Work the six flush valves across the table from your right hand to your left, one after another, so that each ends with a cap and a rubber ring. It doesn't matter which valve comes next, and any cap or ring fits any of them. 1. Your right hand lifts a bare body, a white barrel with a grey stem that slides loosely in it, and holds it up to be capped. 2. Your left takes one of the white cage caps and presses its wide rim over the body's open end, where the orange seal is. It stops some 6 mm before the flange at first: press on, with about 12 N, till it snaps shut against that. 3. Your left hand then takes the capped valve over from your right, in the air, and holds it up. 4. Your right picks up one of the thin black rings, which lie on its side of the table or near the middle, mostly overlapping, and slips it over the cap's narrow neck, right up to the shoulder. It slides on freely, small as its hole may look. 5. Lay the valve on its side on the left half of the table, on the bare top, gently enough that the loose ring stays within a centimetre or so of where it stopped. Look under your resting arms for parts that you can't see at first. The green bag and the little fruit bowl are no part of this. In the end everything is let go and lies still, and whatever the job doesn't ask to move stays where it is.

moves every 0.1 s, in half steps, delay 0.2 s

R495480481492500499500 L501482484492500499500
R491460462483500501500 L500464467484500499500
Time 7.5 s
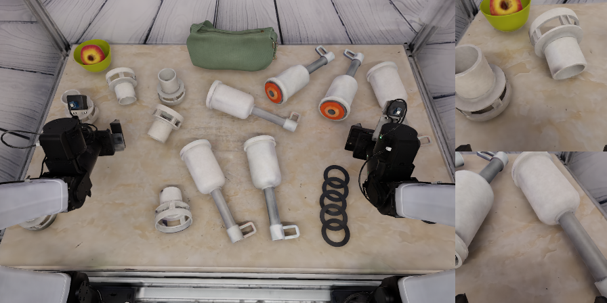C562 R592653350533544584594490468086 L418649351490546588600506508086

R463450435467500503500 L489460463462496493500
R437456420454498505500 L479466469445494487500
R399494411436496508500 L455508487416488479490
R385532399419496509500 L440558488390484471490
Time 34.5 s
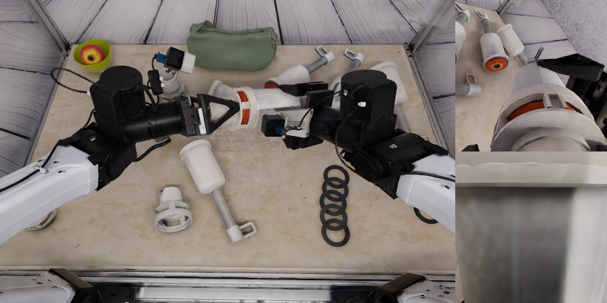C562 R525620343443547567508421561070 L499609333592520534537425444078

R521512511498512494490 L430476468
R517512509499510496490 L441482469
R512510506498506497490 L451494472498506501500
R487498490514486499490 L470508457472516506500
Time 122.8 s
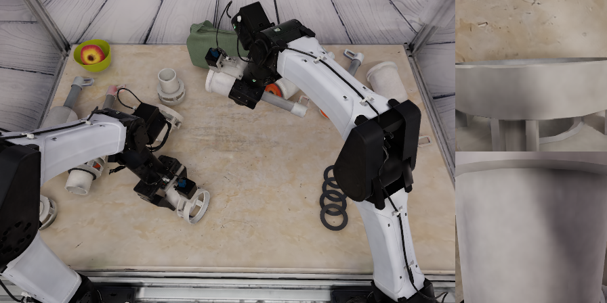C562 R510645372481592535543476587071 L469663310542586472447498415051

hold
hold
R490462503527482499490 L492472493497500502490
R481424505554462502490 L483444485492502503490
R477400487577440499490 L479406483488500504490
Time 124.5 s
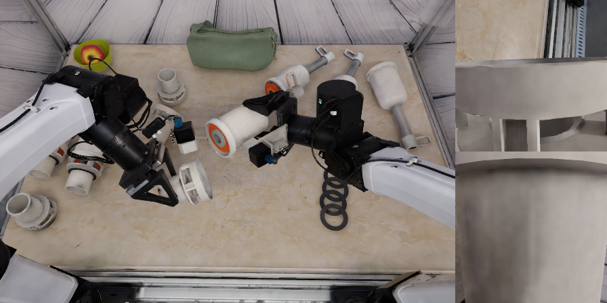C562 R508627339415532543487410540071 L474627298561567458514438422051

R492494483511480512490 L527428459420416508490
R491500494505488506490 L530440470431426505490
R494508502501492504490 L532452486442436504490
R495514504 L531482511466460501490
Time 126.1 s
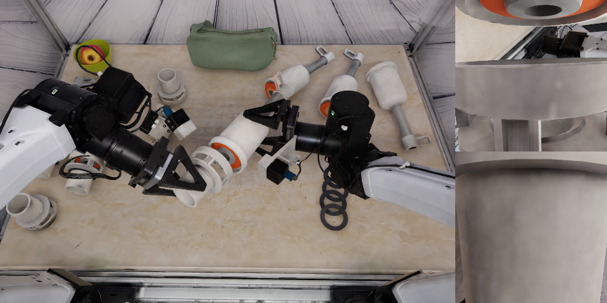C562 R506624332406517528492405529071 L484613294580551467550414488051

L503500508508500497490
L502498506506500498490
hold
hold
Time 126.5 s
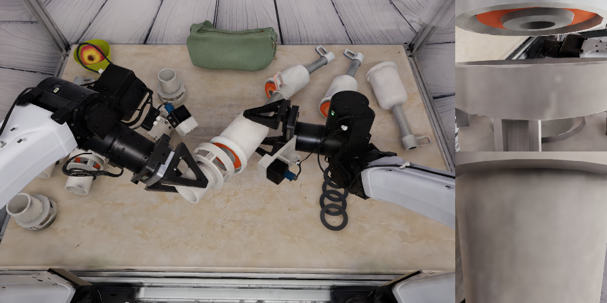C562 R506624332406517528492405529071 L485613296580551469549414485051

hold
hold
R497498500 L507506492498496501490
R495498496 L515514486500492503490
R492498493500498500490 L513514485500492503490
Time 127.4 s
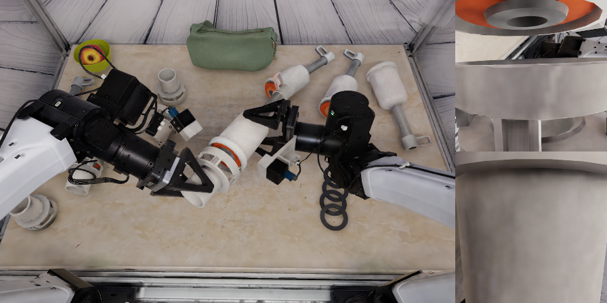C562 R506624332406517528492405529071 L488614294581550471548413485051

R499498498 L494510499499496506490
R495496496500498500490 L494510499
R492496493 L496506498
R490496490
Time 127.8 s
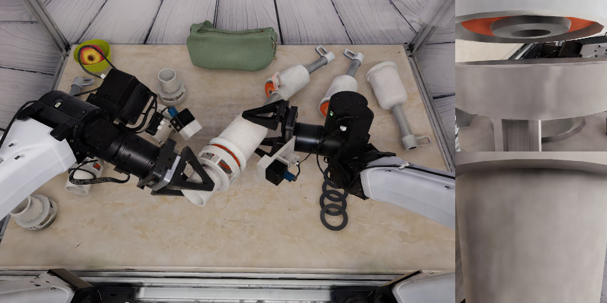C562 R506624332405517528492405529071 L488614294581551472549414486051

R489496488500496500490
R490494490
R490494490500496500490
R489494488
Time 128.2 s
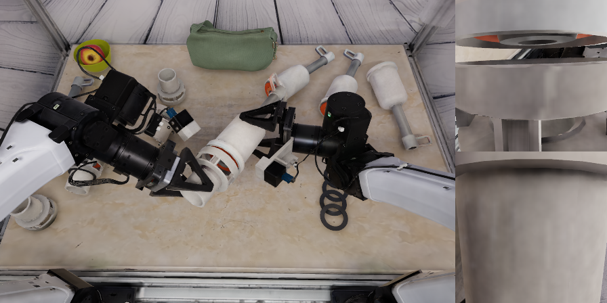C562 R504624331405517526491405529071 L487615294581552473550415487051

R489492488501496502490
R491492492 L506502511
R495492494 L509504521503498500490
R498492497 L509504528
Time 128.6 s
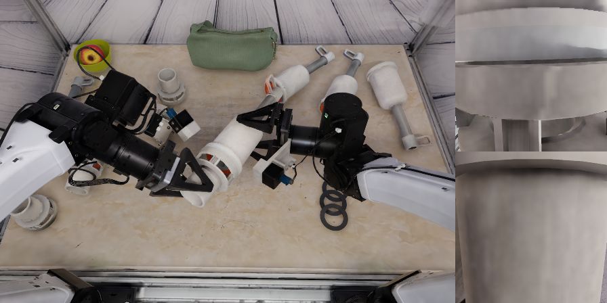C562 R503625330405517525491405529071 L487615294581552473550415487051

R498492497 L509504531
R496492495 L510506540506502498490
R495492494 L511502547508504497490
R497492492 L512504569511510494490
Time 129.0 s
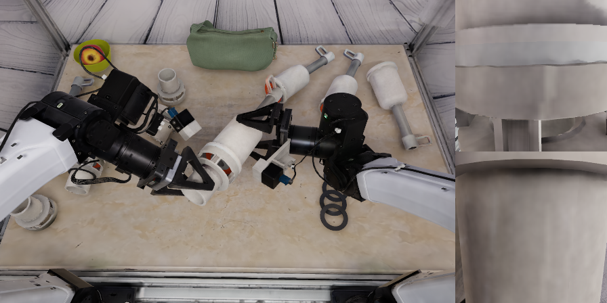C562 R503625330405517525491405530071 L488616295581552472551415487051

R493492488501494502490 L513508593515512493490
R488490481501490502490 L518512612520516490490
R484490472502484503490 L517516621523516490490
R474488459504476505490 L512512602523510490490
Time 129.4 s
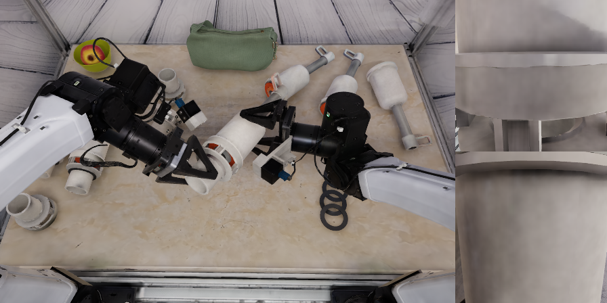C562 R506625334407518532492405531071 L489616301579552467550415486051

R463486445504468505490 L507512582526504491490
R453484432505460506490 L499504518520490493490
R454484430505460506490 L494496469513480497490
R455482431503460508490 L493490445509476498490
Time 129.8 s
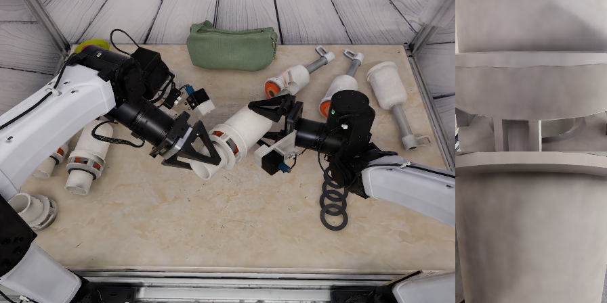C562 R509626338411520541493405532071 L490617307577551462548414482051

R469480446503468508490 L495482441504476502490
R492486473504482505490 L505488476503484500490
R504492492502494503490 L508494501502490499490
R508496504 L509500518502494499490
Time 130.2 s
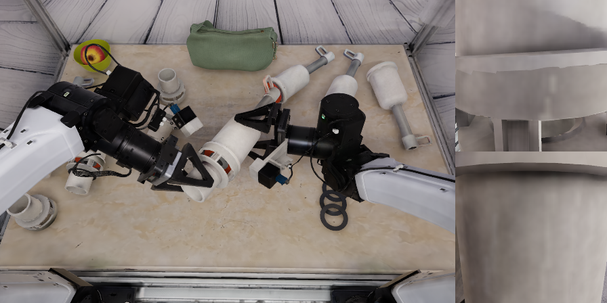C562 R502625329405517525491405530071 L487616296580552470550415485051

R508498507 L507502520
R506498505 L505502516
R505500504 L504502515
R504502502 L504504512
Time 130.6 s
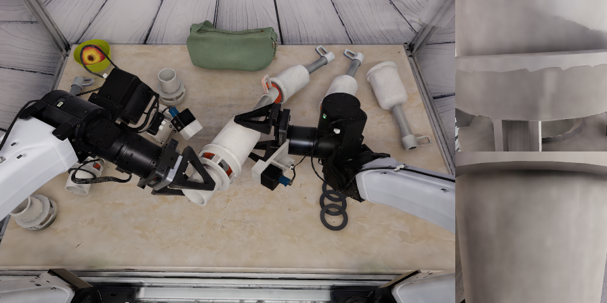C562 R502624329404516523491405529071 L488615295581552472551415487051

L503504510
L503504508
L502502506
R499504498 L501502504
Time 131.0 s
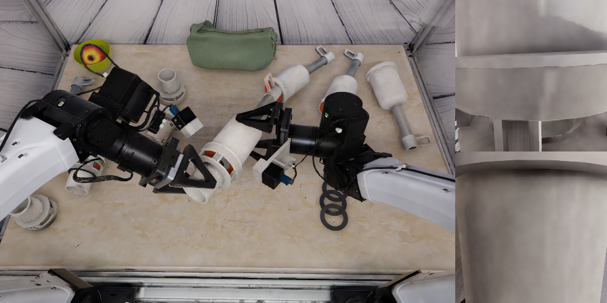C562 R503623329404516524491405528071 L488615296581552473550415486051

R498504497 L501502504
R498504497 L500502503
L500500503
L500500503
hold
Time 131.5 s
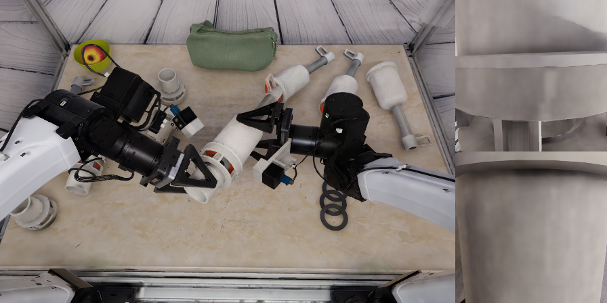C562 R503624329404516525491405529071 L489616296581552473550415486051

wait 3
L500498503502500499525
L500498503502500499525
L500498500500500500519
R512502516499506498490 L497496492
R513504520500508497490 L497496490
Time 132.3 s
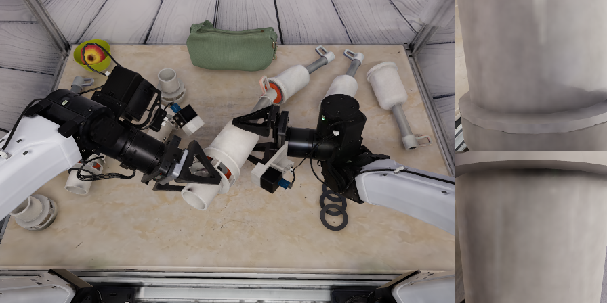C562 R501623327403516521491405528071 L489616297581553474550415485075

R511504517500506497490 L497496490
R508504514500506497490 L473486485493504500510
R507504512 L450476480488506501510
R503504510 L438464487490506500506
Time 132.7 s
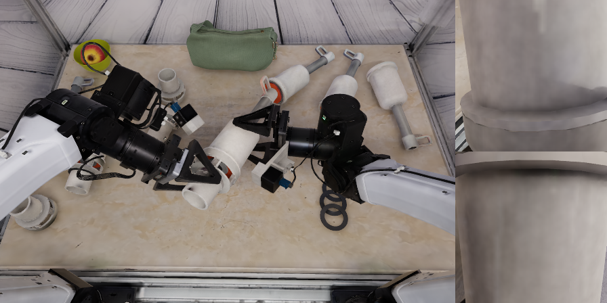C562 R501623327404516521491405529071 L488616298581553474551415485077

R502502509 L439462486489508498500
R500500507 L449466486489508498500
R500498507 L457468487489508496500
R503488485513496507490 L506502488478512481500
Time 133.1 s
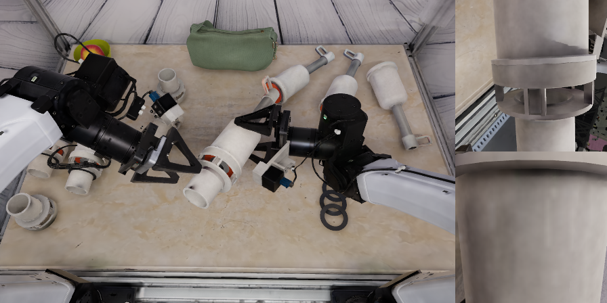C562 R502624328404516522490405529071 L479611300580554475552416485085

R507478462527490515490 L547532489466518468500
R512498443524488515490 L552536488468514471500
R515518428517486512490 L537522487477510480500
R512510446512488509490 L519494488491502484500
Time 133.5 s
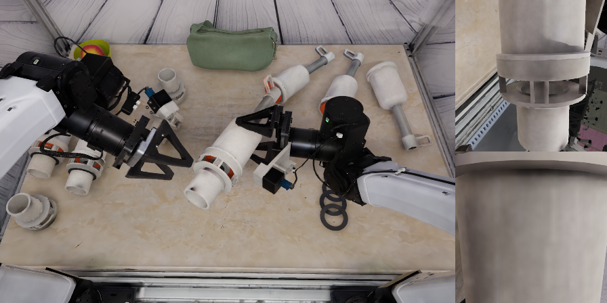C562 R503624327404514523492403524071 L479612302582547468547412490085

R506498465508490507490 L510484487496502488500
R501484482508492507490 L509488486496502491500
R502488486506494505490 L507490487496502491500
R499494486504494505490 L506492485495502494500
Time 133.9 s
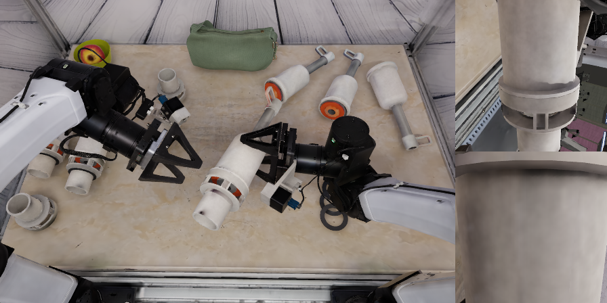C562 R504626320403510520494402520071 L481614302583542464542410493085

R500496487 L503496488495500496500
R500500487 L500498490
R500504490 L498498494
R501506494 L498496497
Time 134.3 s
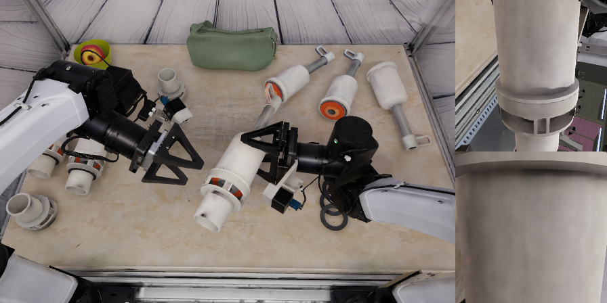C562 R504625320402508518495402517071 L483613301585539463539408494085

hold
hold
hold
hold
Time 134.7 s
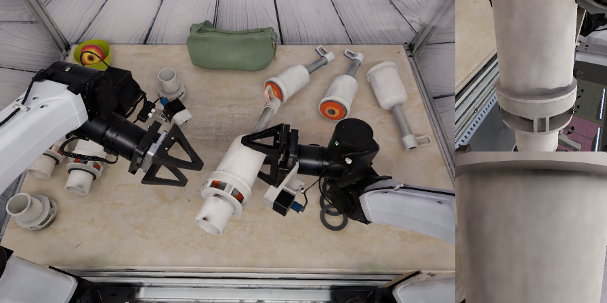C562 R504625318402507517496402517071 L482613301585538463539408494085

hold
L516508518
L534514535501496502500
L554520552503494500500
L568526566503492500500
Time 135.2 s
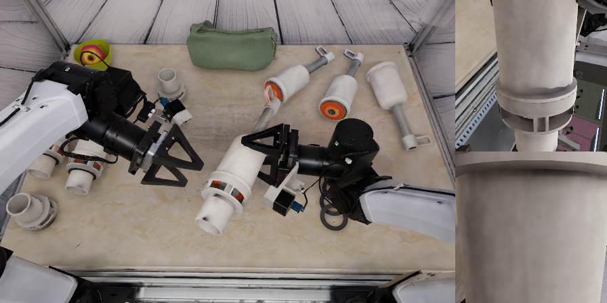C562 R504625318402507517496402518071 L483613300585538463539408495085

L578528563505492496500
L582526555506494495500
L579524535508494494500
L574530521505496496500
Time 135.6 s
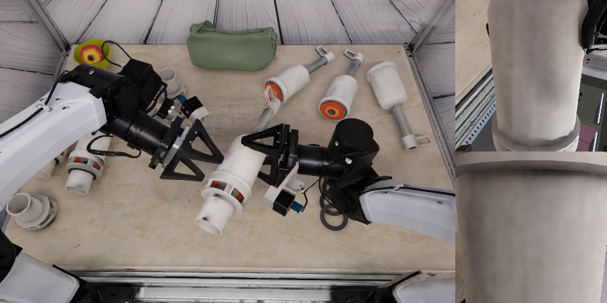C562 R504625318402507517496402518071 L492616305585539464541409496085

L556534510
L543526507503496500500
L524520509503498500500
L512514509
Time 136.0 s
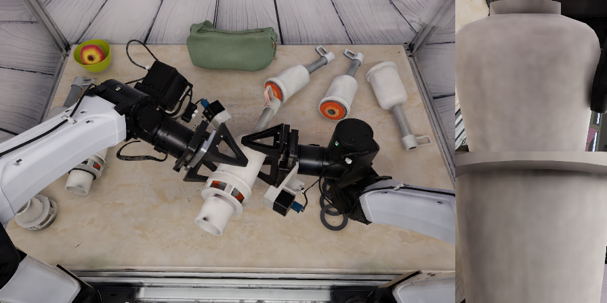C562 R504625318402507517496402518071 L501620304585538463540408497085

L507512512507498502500
L504512512507498502500
L505508514508500501500
L505510514508500501500
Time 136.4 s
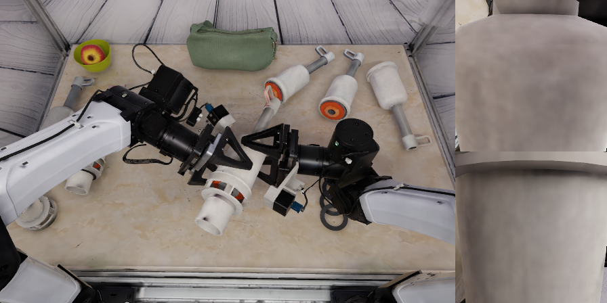C562 R504625318402507517496402518071 L503621304585537463540408499085

L505510514508500501500
L505510514508500501500
L505508514507500500469
L506506511506500501469
L506504511504500499482
L506500508504500499483
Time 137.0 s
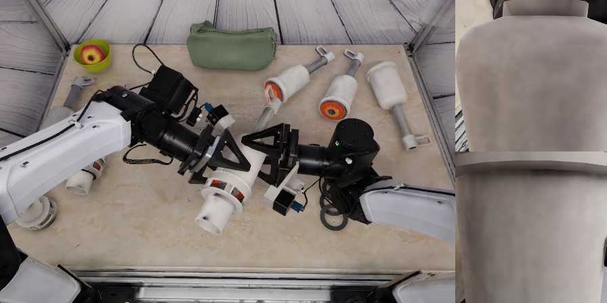C562 R504625319402507518496402518071 L503622304584539463541409498072

L505500506504500499483
L505500506
L504498505
L504498505
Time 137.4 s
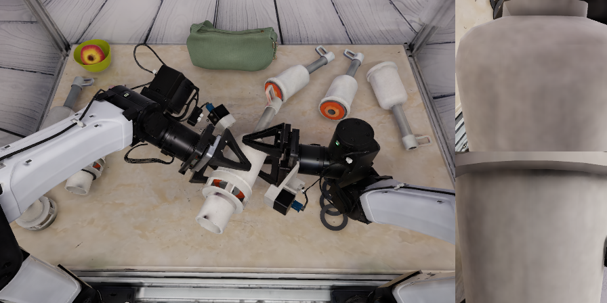C562 R505625319402507519496402518071 L503622305584539463541409497072

L502498503
L502498503
L502498503
L502498503
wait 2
R498498497
R498500497
R498500497
R498500497
R498500497499500498515
R498500497499498498515
R498500497499498498513
R505496504 L494496492493500498490
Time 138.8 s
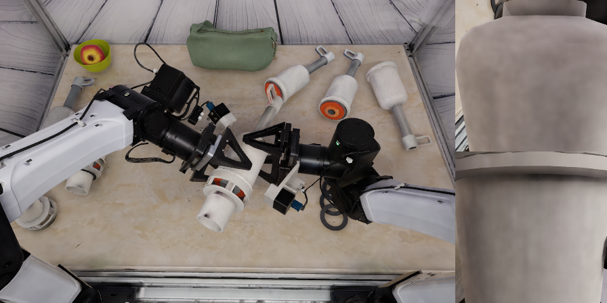C562 R504625319402508518496402518078 L504622306584541465541409495072

R508494507 L492496489489500498490
R506492505 L492496489489500498490
R529488495504498502500 L493496488489500498490
R553486484504496502500 L495496486490502497490
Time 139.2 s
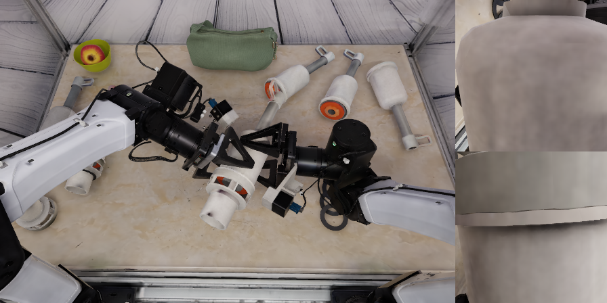C562 R504626318402509517495402520085 L504623306584542466541409492072

R574490479503494500500 L495496486490502497490
R577504466500492500500 L494498489493500498490
R567514466496492498500 L495500494
R557520469493492498500 L496500498
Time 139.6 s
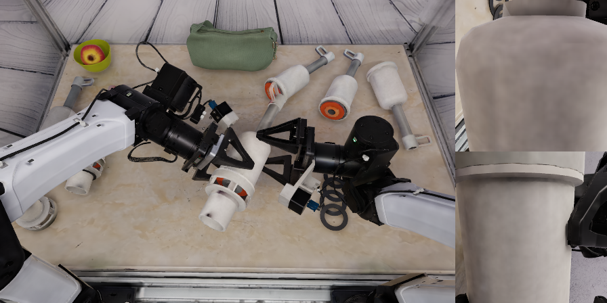C562 R513622318402506519497401517085 L504622305584540464541409495072

R543524484479514499493 L488490527500484507490
R536530495463536501493 L479486551500470513490
R541548494437560500495 L463482583497450522490
R550560500420578501500 L453482606499436531490
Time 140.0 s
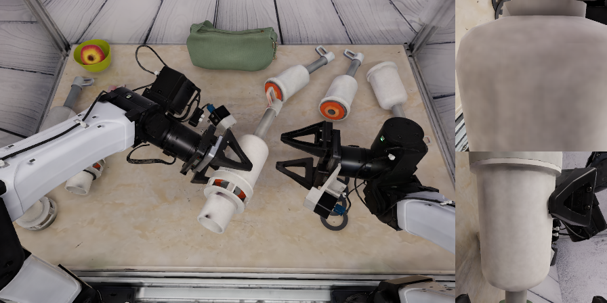C562 R522622316403507521497402519081 L503623305585539465542409500072

R558576496410586501500 L447482618497428535490
R562594493402588500500 L446482624497426535490
R568608491400590498500 L446480627495426534490
R573614487399592496500 L441480628493426533490
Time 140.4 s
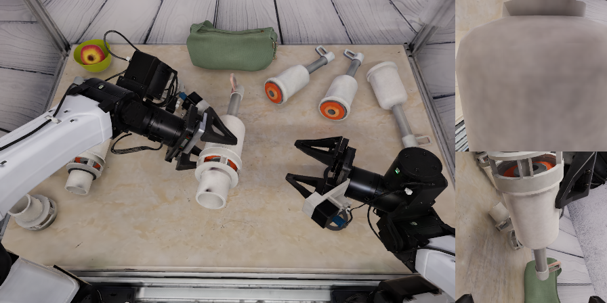C562 R528624313413515548509411544078 L496621317586549485551417520072

R576614485401592495500 L440480629489426531490
R581606484405592494500 L437488626483426531490
R581588484412594494500 L449494612485440524490
R579564482424592495500 L460494593492454519490
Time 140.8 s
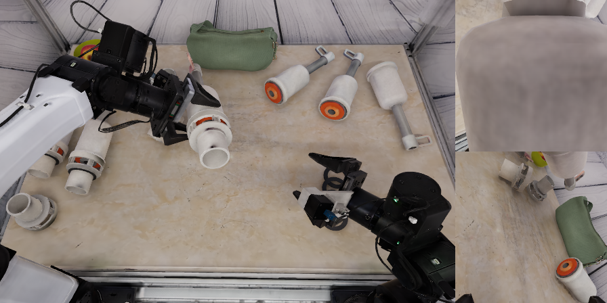C562 R536634309435537566532434568078 L488615333580559510551424542072

R575552480429592496500 L474498562497470515490
R574548479429590496500 L484500542501480512490
R568548473428588497500 L489506528503488510490
R564544469429586496500 L489508526504490509490
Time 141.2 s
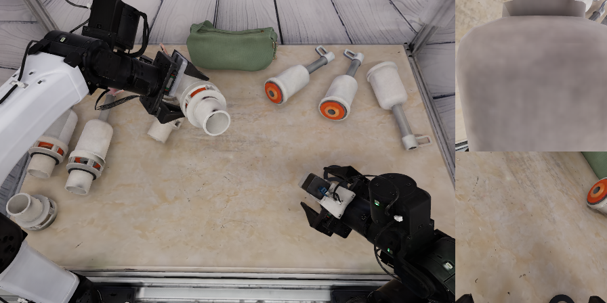C562 R543642305460564566559462572078 L484613344574564521545430556072

R558540464430584498500 L491508527506492511490
R554538462430580498500 L492506529507492510490
R551536461430580498500 L494506525506492508490
R549532462430578498500 L495504516505494506490
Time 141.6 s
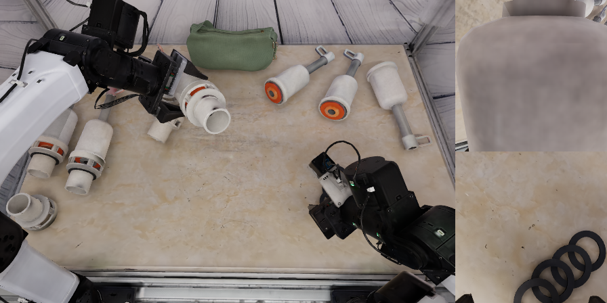C562 R550647301483586548583486554078 L483613345572566522545432557072

R545530460432576499500 L498498511505496504490
R540528457432574499500 L502496509
R532520473447558500500 L503494508
R526514488460544500500 L504496505
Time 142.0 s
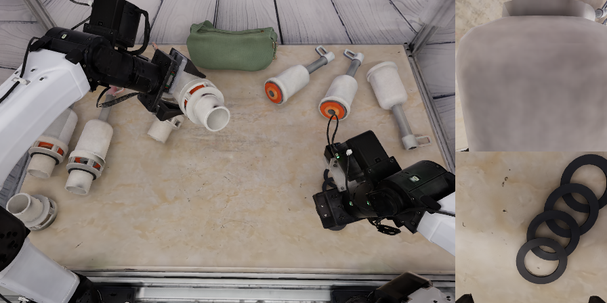C562 R557652297498598519598498520078 L482615346569568525546433558071

R514506492477526500500 L504496502
R508502491487514500500
R503504488492504499500
R504504489493502498500
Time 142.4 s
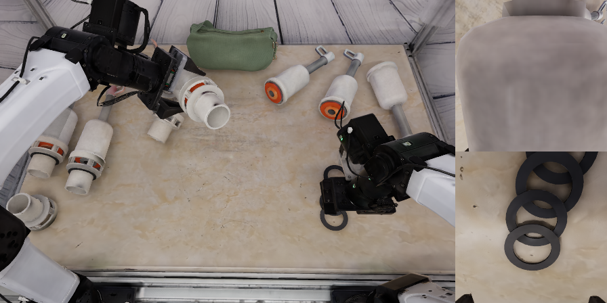C562 R561654297499600503600501497078 L482614347569568526546432557071

R503504490493500498500
R506504491493500498500
R504504492493500498500
R504504495
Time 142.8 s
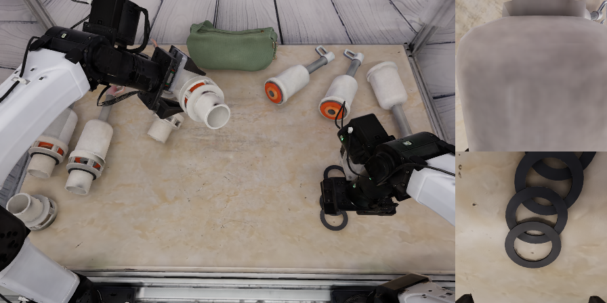C562 R560654296498600501600502496078 L482614347569568526545432557071

hold
hold
hold
hold
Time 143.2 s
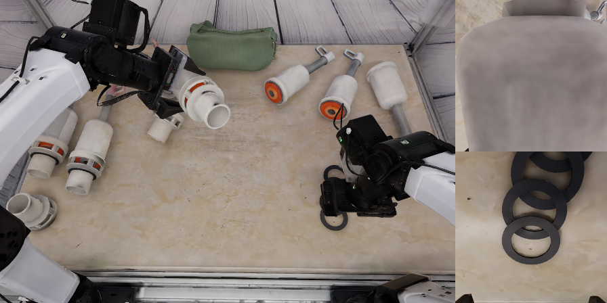C562 R561654295499600499600501496078 L482614348569568526545432557071

R497524512506500501500
R494548525512500503500
R494576525512498503500
R496594521511498502500
R498580514506498501500
R500564507506498501500
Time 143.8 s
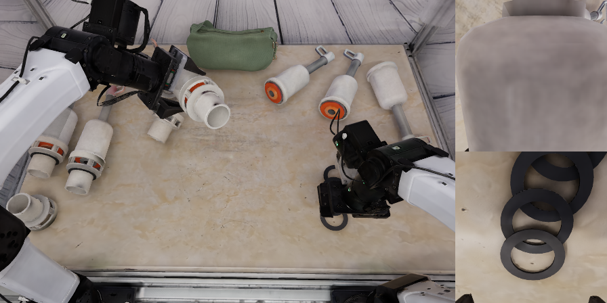C562 R560661296499600500600501496078 L482614348569568526545432557071

R499542506506498501500
R502534499
R504528489497498500500
R507524480493498498500
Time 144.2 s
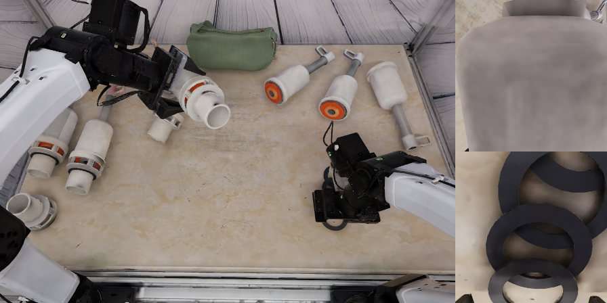C562 R560670296499600500600501496078 L482614347569568526545432557071

R507518480493498498500
R507514482
R505512486
R504512489
